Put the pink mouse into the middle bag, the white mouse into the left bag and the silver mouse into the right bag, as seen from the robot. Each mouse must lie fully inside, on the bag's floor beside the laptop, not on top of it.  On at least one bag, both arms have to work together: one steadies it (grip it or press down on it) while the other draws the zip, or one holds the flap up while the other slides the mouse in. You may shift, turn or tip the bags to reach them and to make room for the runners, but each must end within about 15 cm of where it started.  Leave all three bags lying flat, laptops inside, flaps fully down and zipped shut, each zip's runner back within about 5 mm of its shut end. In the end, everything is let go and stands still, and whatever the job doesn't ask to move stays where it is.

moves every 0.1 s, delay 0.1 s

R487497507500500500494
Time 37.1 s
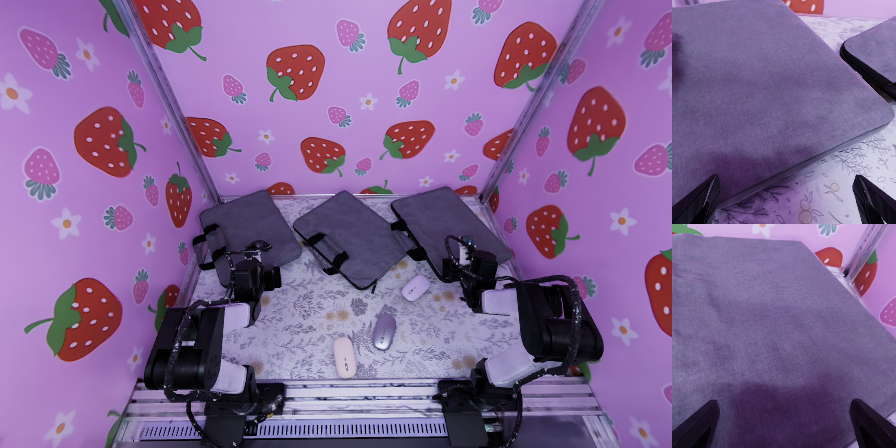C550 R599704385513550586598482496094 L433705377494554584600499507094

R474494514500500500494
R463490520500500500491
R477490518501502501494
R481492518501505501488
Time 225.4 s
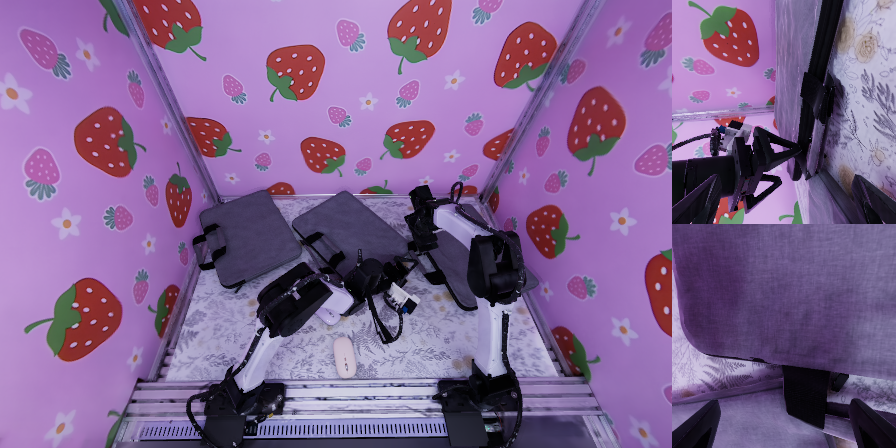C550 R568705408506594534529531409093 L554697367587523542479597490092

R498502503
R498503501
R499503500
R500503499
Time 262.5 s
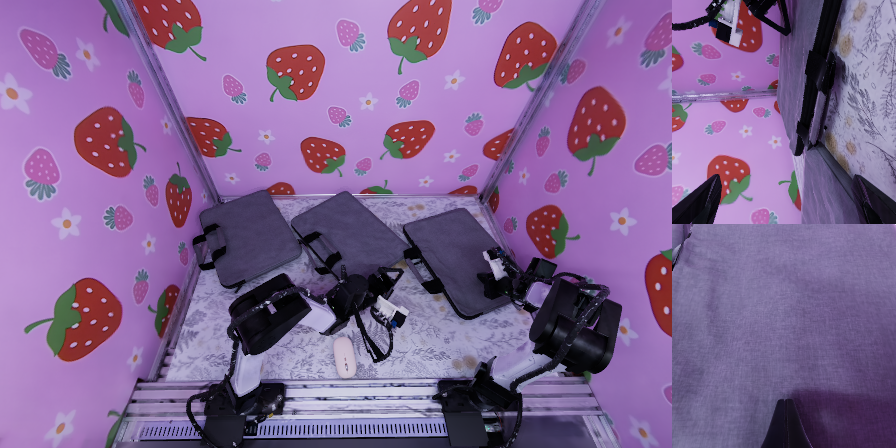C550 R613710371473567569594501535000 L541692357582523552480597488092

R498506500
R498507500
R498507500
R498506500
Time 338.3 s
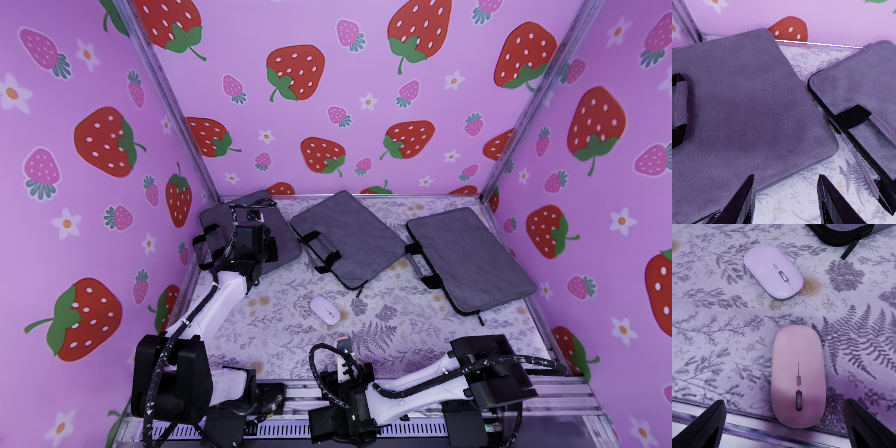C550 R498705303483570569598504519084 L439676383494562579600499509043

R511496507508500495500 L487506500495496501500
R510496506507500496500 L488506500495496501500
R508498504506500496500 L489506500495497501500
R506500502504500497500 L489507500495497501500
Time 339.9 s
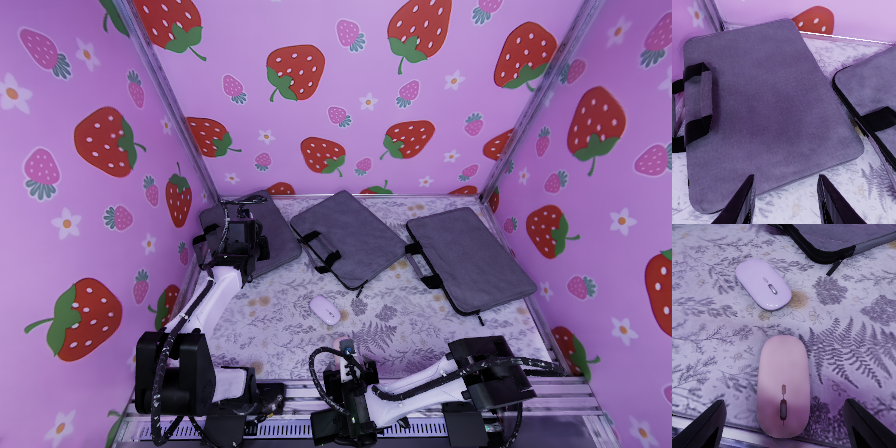C550 R501704305487565575598498519084 L432678383487566574599501516043

hold
R498512505
R498522509499502500500
R497521508
R495520508499502501495
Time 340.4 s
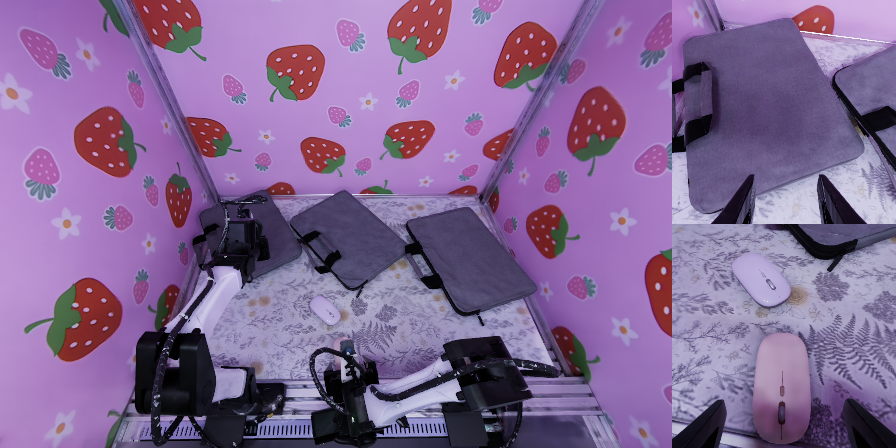C550 R502709306489565575598497517084 L432678383487566574599501516043

R494517505499501503495
R494517504
R496517503
R495513502
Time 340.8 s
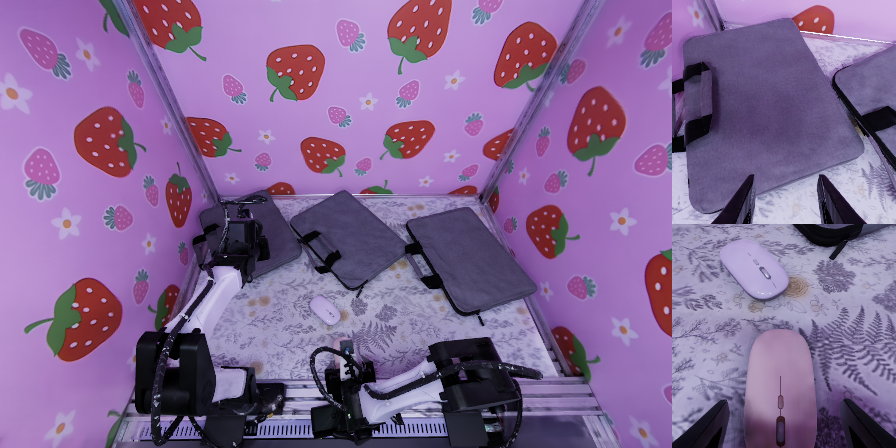C550 R501715308489565575599498516080 L432678383487566574599501516043

R495510501
R496509501
R497508501
R498508501
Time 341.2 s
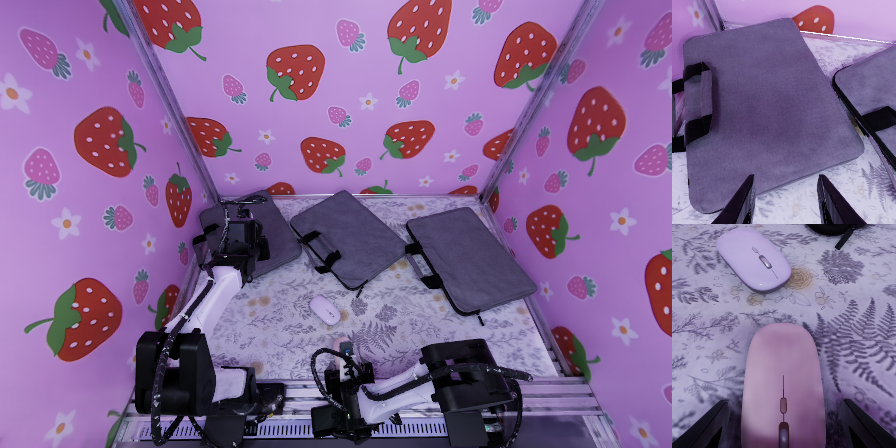C550 R501718308488565575599499516080 L432678383487566574599501516043

R498508501
R498507501
R498504501
R498503501
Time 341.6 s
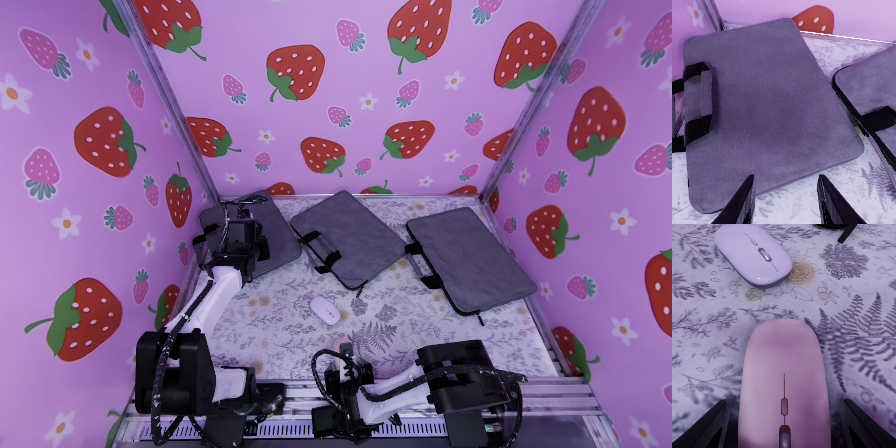C550 R500719308488565575599500516080 L432678383487566574599501516043

R499503501
R499503501
R500503501
R500503501
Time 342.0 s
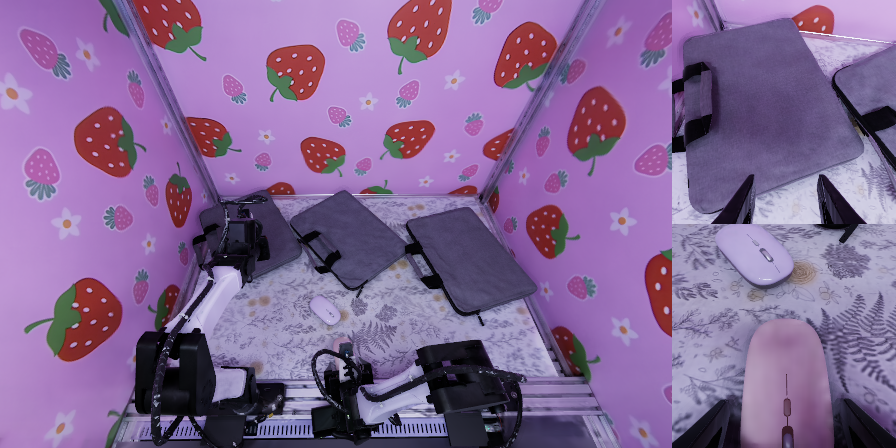C550 R500719308487565575599500516080 L432678383487566574599501516043

R500503501
R501503500
R501503499
R501503499
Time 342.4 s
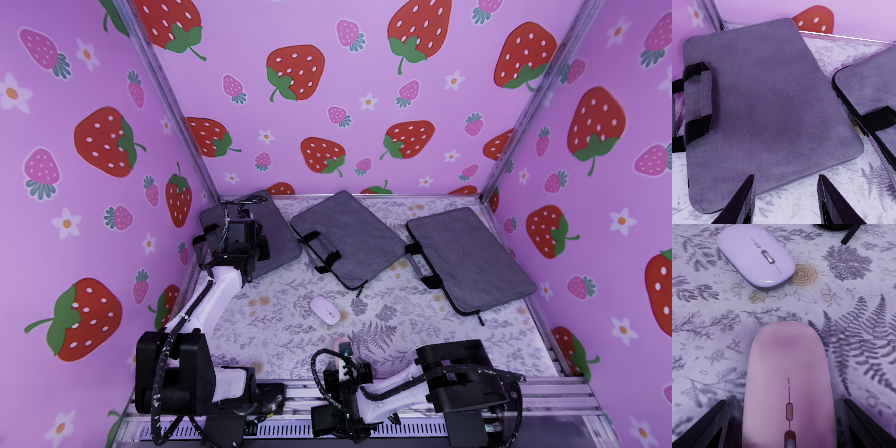C550 R500719308487565575599500517080 L432678383487566574599501516043

R501503499
R501503499
R501503499
R501501499
R501499499
R501499499499500498494
R501499499499500499494
R502499499499500499488
R502499499499500498488
R502499499499500498488
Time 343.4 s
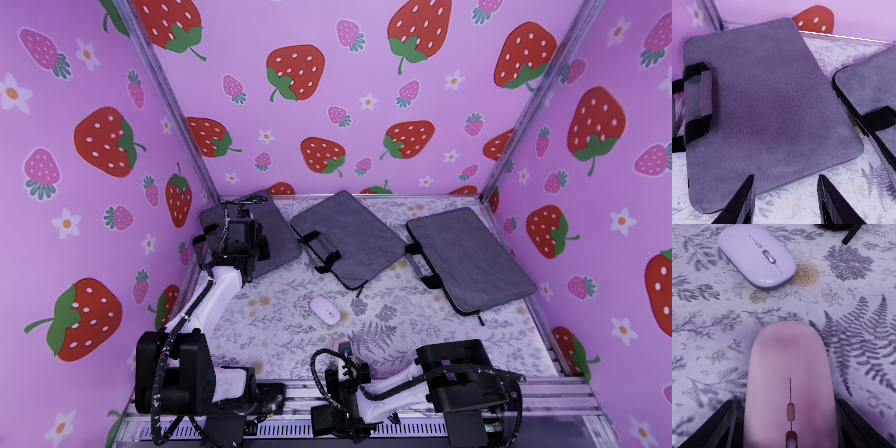C550 R500719308487565575599500517065 L432678383487566574599501516043

R502499499499500498488
R503499499499500499488
R503499499499500499488
R503499499499500499494
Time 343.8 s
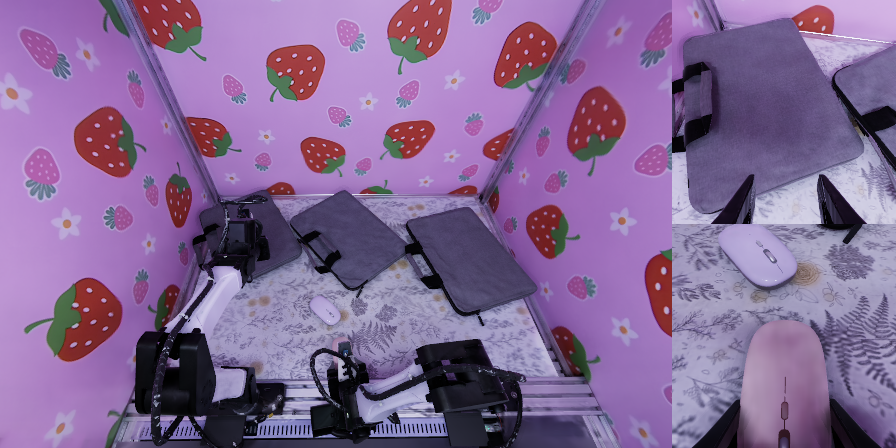C550 R499719308487565575599500517058 L432678383487566574599501516043

R503499500499500499494
R503484500500500499494
R503469500500500499504
R501466500
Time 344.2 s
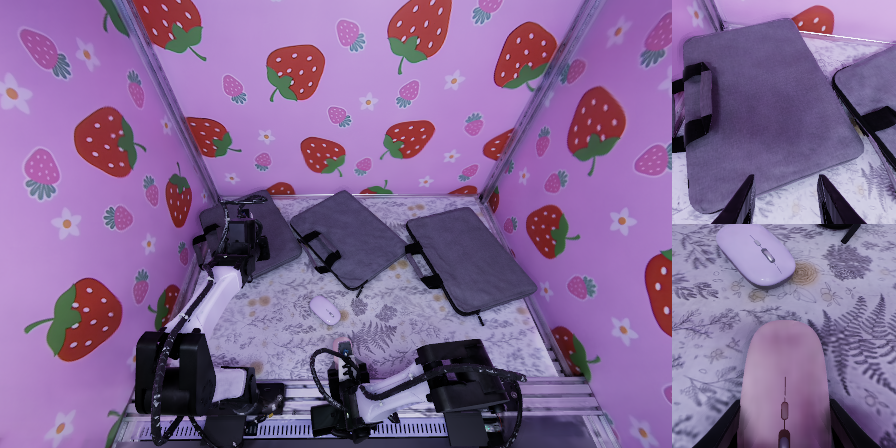C550 R502719308490567573598496517058 L432678383488566574599501516043

R494454501501500504500
R488443502503500508500
R486447503504500509500
R490446507505500509500
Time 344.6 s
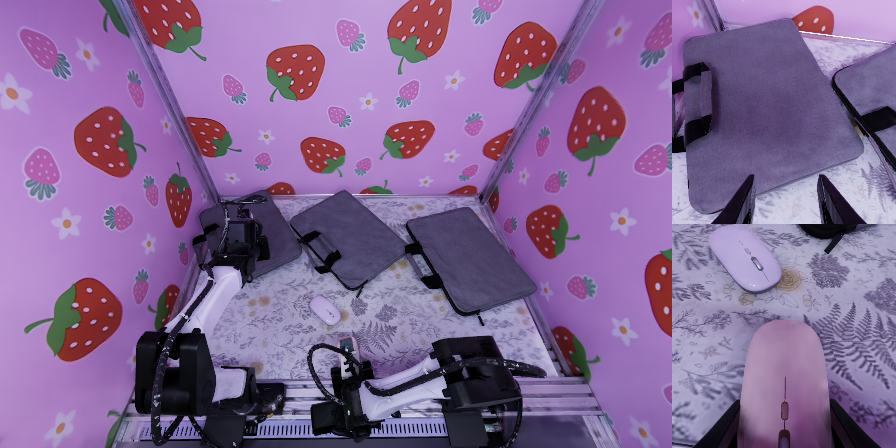C550 R503709307493570571598493517058 L432678383488566574599501516043

R496448510505500508500
R503454517504499507500
R507458523503497508500
R509467525503496508500 L513505504500496500500
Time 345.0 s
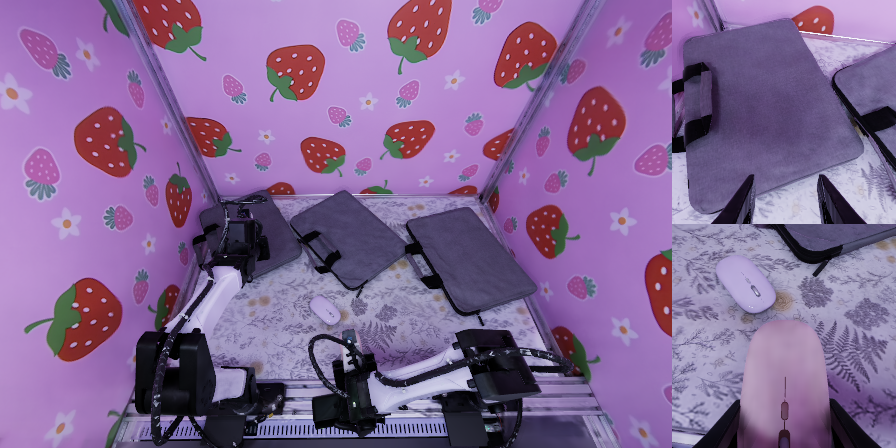C550 R506700310493570571598493517058 L432678383488566574599501516043

R511476524503496507500 L526510509499493500500
R504480520504496509500 L534513511499491499500
R501480520504496510500 L534514511499487499505
R500479521504496511500 L528512511500483500505
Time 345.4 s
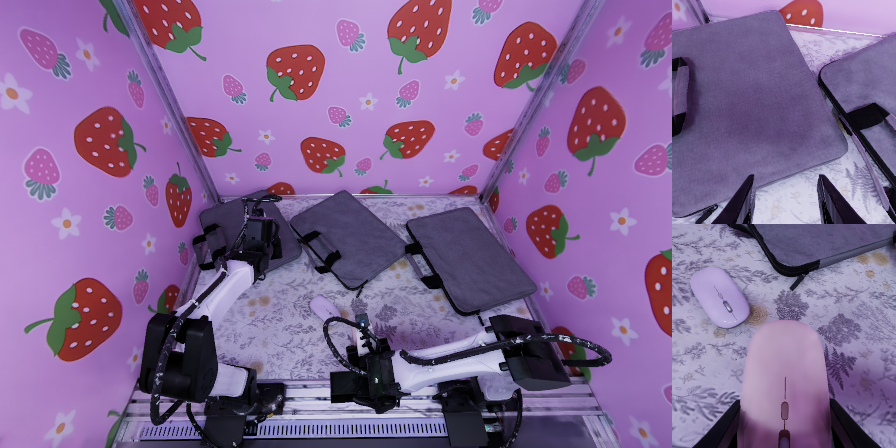C550 R515698316494572569597489520058 L444683387487568572599501517046

R499478521504496511500 L526511511500483500500
R500478522504496511500 L526513509500482500500
R500478522504496511500 L525515506499482501500
R500478522504496511500 L524516504498482501500
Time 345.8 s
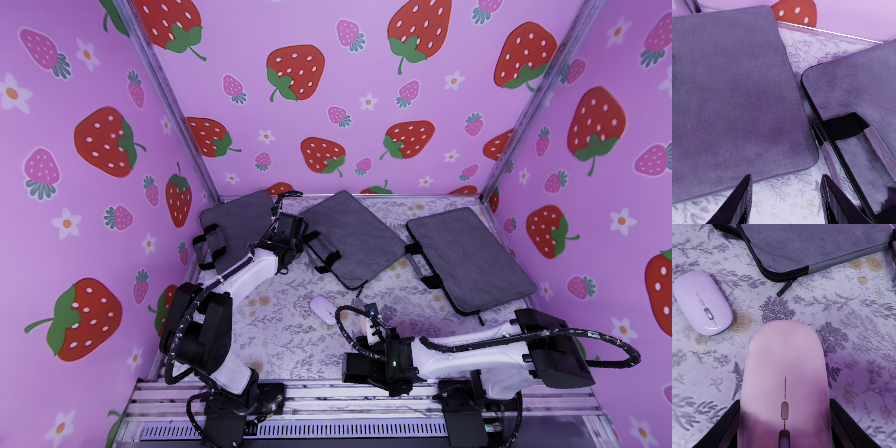C550 R521697322492574566597490523058 L456686393480567571596499528048

R500478523505496511500 L524517503497482502505
R500478523505496511500 L524518503497482502505
R500478523505496511500 L523518502497483503500
R500477524506496511500 L523520500496483503500
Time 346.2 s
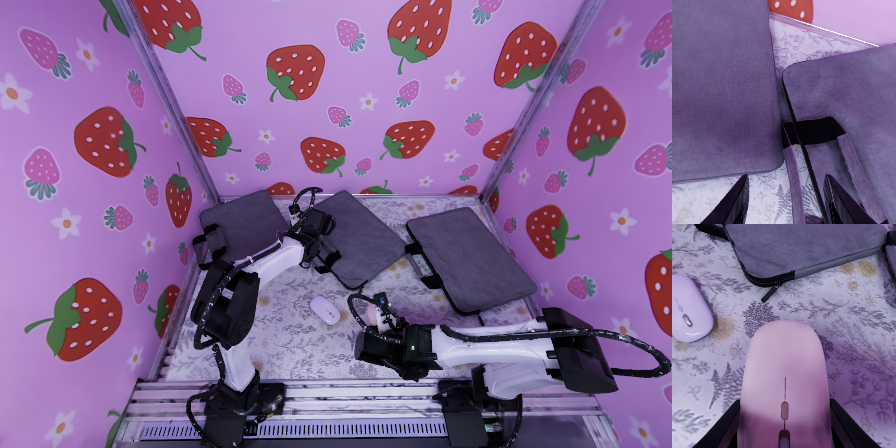C550 R527696327490576564596491526058 L469690398474569568592497539052

R500477525506496511500 L523520499496483504500
R499478525506496511500 L521519499496484504500
R499478525507496511500 L522520497495484505505
R499478526507496511500 L521521496495484505505
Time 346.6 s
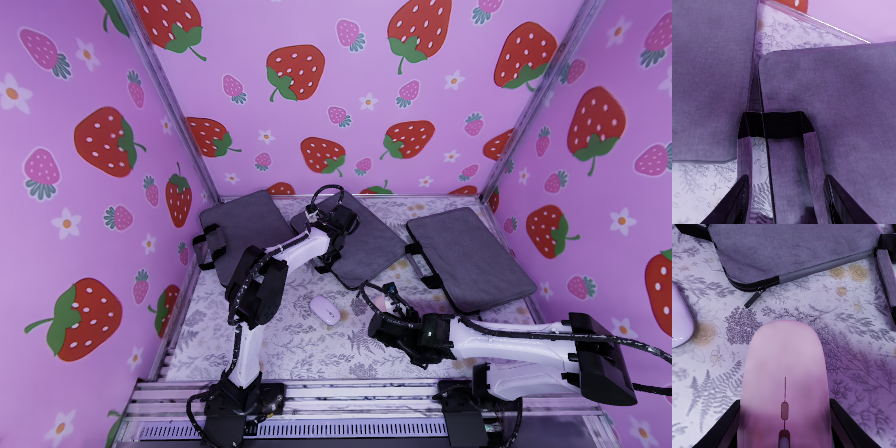C550 R533695332488578561596492528058 L482695402468570564587495549054

R499478526507496510500 L520520496495485506500
R504478532509496511500 L507516490495488507500
R508479536511494511500 L493512485495491508500
R513479541512494511500 L484507484495494509500
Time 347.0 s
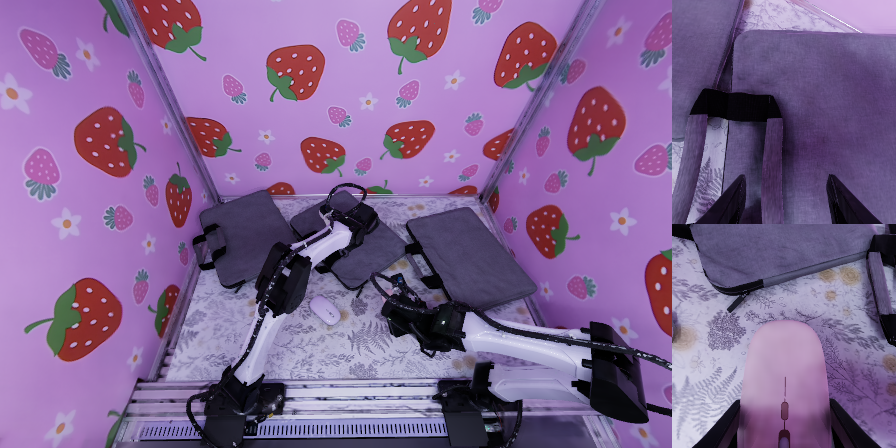C550 R541696338487580559595494530058 L491699404464572559582495557057

R501475533513494511500 L484503488497496509500
R498474535514492511500 L486502490497497508500
R500476538515492511500 L487502491498497508500
R511477545515493511500 L490502492498498507500
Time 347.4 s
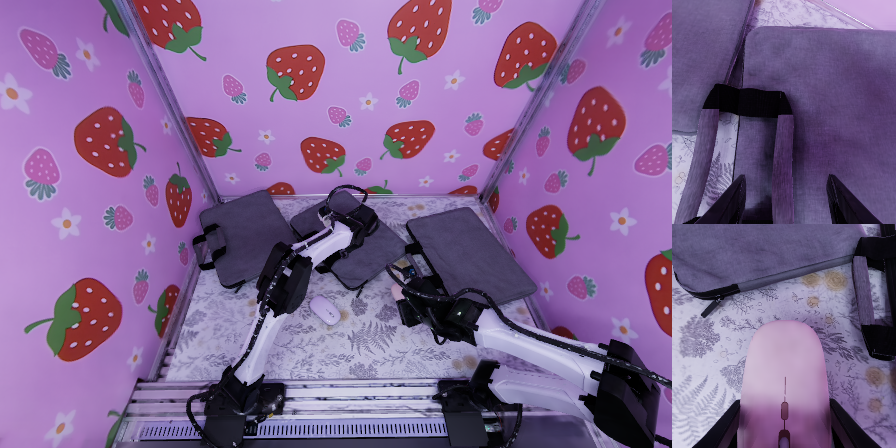C550 R548698345483580557594496533058 L489699403460572557580497559057

R503474538516494510500 L493503494498499505500
R501472539517492510500 L497503496498500503500
R503471542518491510500 L499504497
R511473547518493509500 L501504498
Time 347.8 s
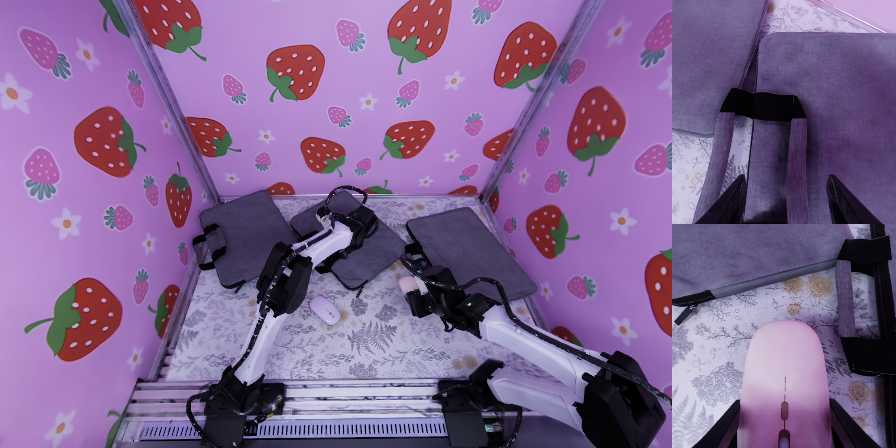C550 R556699351478580556593501536058 L486699402456570556580501560057

R507474542518493507500 L502503499
R501474538518492506500 L502503499
R500472536519492506500 L501502500
R503472537519494505500
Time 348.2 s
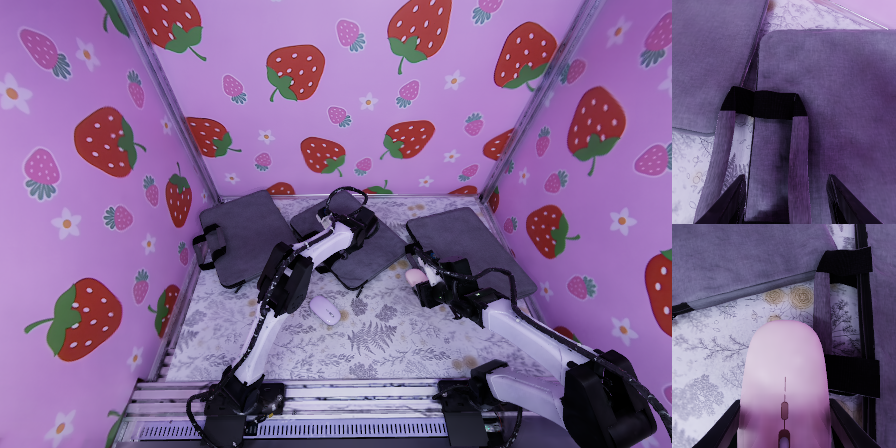C550 R562701358474578556592503539058 L487699402456571556580502560057

R502472535518495504500
R500471533518496503500
R499469532518497503500
R500467533519497503500
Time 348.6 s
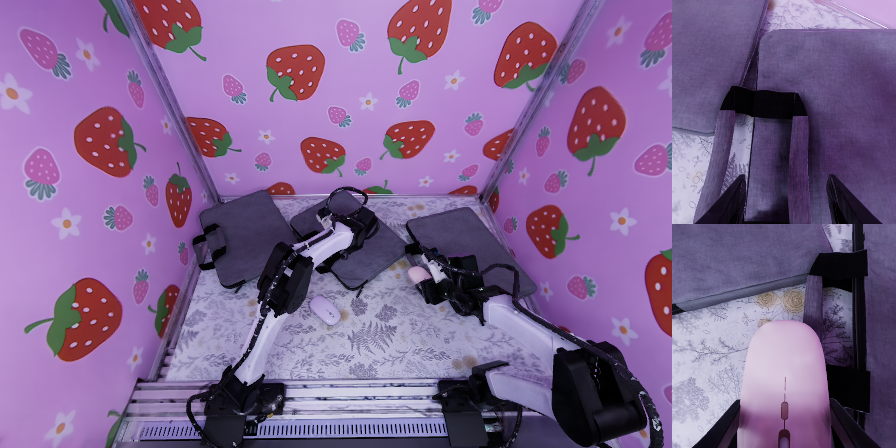C550 R564702360470578555591505542058 L487699402456571556580502560057

R501467534519498503500
R501466535519498503500
R501465535519499503500
R499464533519499502500
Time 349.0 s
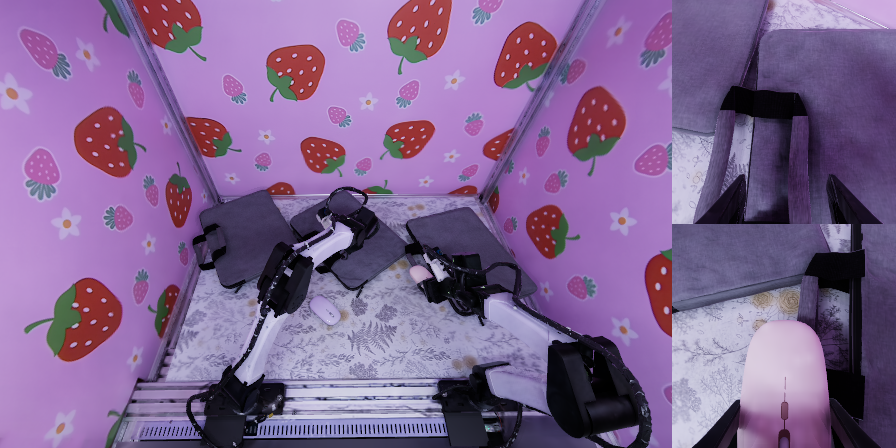C550 R566703361469578555590506543058 L487699402456571556580502560057

R498463532519499502500
R496462532519499502500
R497463531519500502500
R497463531519500501500
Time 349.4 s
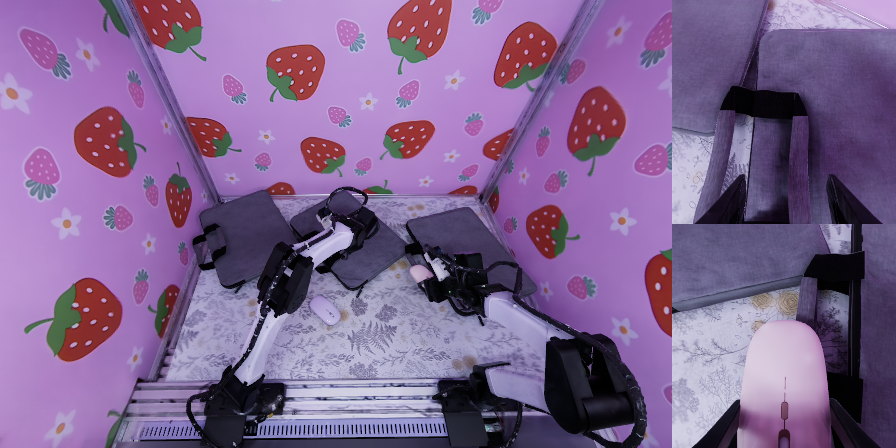C550 R566703362467577555590507544058 L487699402456571556580502560057

R498464530519501501500
R498466528518501501500
R498472523515501501500
R499479517512501501500
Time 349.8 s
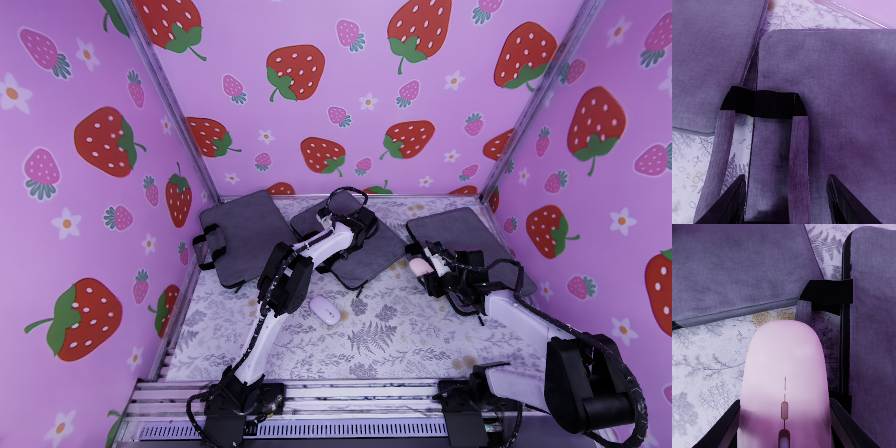C550 R565698367466571561589504545058 L487699402456571556580502560057

R500485512508501500500
R501490508505501500500
R501495504503501500500
R501498502
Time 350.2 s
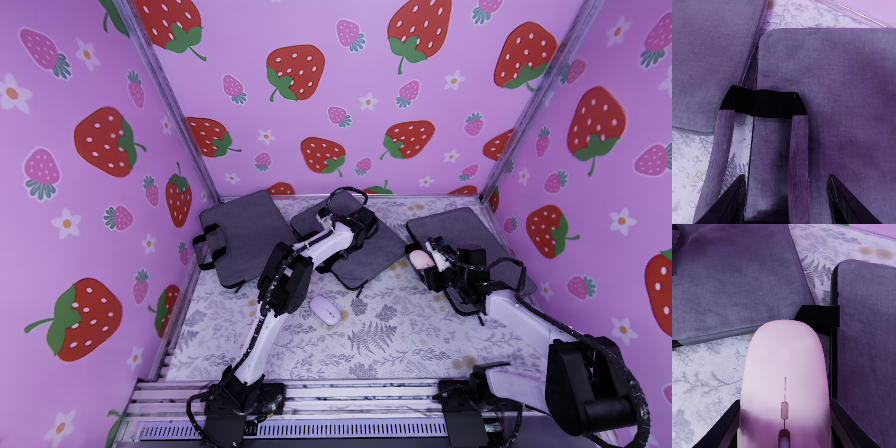C550 R565694370466567567590501544058 L487700402456571556580502560057

R500501500
R500503498
R500503498
R500504498
